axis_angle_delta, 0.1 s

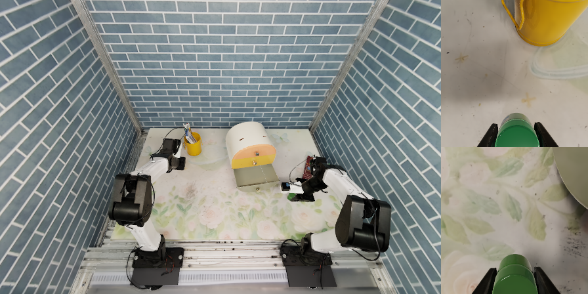R 235 -294 79, 6 36 -93, 100 -1 6, 33. L 425 267 83, 54 -4 -84, -12 -99 -2, 33. Camera -128 59 881, 64 -2 -77, -1 -100 1

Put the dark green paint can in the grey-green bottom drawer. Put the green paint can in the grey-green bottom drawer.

right position: -1.1 -0.6 1.3; rotation: 0.50 -0.66 0.55 3.5; gripper: 1.8
left position: -3.2 -2.1 0.8; rotation: 0.39 0.35 -0.85 7.5; gripper: 2.2
